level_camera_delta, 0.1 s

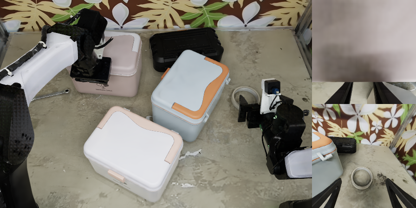R 298 685 461, -3 29 96, 99 -10 6, 96. L -167 666 513, 3 96 29, 99 0 -11, 42. Camera 789, 0 84 54, 100 0 0

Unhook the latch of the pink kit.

R500500500 L494493486473500503489
